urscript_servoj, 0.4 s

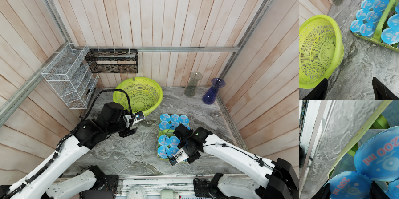R joints 45 77 51 -65 1 -78, 146 -162 84, -1 -1 -100, 84 54 -1, 56. L joints -34 60 64 -48 2 36, 245 130 255, 56 -43 -70, -82 -42 -40, 71. Camera -51 28 799, 63 4 -77, 6 -100 0
servoj([0.7831, 1.3456, 0.8931, -1.1284, 0.0202, -1.3604]) # right
rq_move(102) # right
servoj([-0.5970, 1.0402, 1.1102, -0.8432, 0.0386, 0.6305]) # left
rq_move(61) # left

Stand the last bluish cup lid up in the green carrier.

servoj([0.7853, 1.3565, 0.8847, -1.1037, 0.0179, -1.3588]) # right
rq_move(214) # right
rq_move(62) # left
